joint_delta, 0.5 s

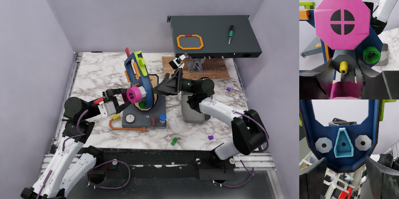R joints 30 86 50 74 -56 97, 220 3 372, -2 94 34, 41 32 -85, 70. L joints -23 39 45 13 52 17, 176 101 394, 25 -95 19, -79 -31 -53, 36. Camera -164 42 956, 49 -1 -87, -1 -100 1

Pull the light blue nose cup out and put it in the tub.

R536502501508541477500 L499500501492497500483
